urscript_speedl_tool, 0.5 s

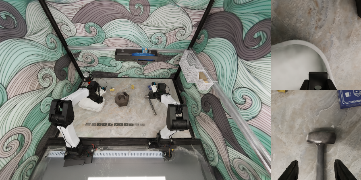R 177 760 570, -27 73 62, 95 13 27, 45. L -303 798 506, 15 97 21, 87 -2 -49, 22. Camera 882, 2 77 63, 100 -3 0

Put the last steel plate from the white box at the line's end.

speedl(in_tool([0.000, 0.000, 0.000, 0.00, 0.00, 0.00]), a=5) # right
rq_move(132) # right
speedl(in_tool([0.016, 0.139, 0.013, -0.10, 0.04, 0.29]), a=5) # left
rq_move(224) # left
